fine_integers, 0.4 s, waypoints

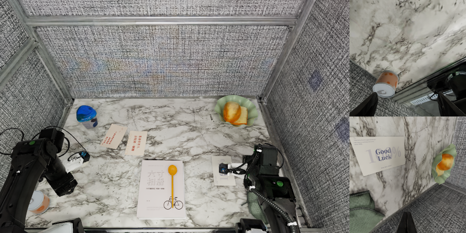R 227 -324 172, 64 -6 -77, 77 -6 64, 0. L 165 356 157, -1 14 -99, -68 -73 -10, 80. Camera -124 -53 888, 64 0 -77, 0 -100 0
22692,-32426,17242,18806,17292,6180,0,16518,35639,15720,-28099,10934,849,8050

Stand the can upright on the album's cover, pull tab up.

22683,-32431,17230,18811,17291,6174,0,14262,48953,12611,-24513,17302,2838,9010
